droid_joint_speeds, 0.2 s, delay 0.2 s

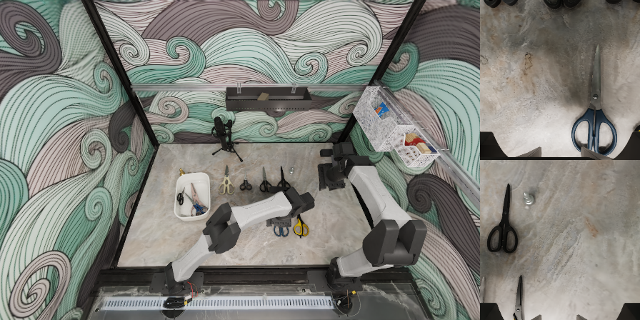R joints -2 88 80 -59 -1 -2, 317 -312 156, 40 0 -92, 1 -100 0, 41. L joints -66 134 123 -79 -21 -65, 195 -85 64, 32 14 -94, 0 -99 -15, 48. Camera -124 62 878, 65 -1 -76, -1 -100 0

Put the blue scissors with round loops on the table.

[0.00, 0.00, 0.00, 0.00, 0.00, 0.00, 0.46, 0.15, -0.32, -0.36, 0.14, 0.01, 0.14, 0.36]
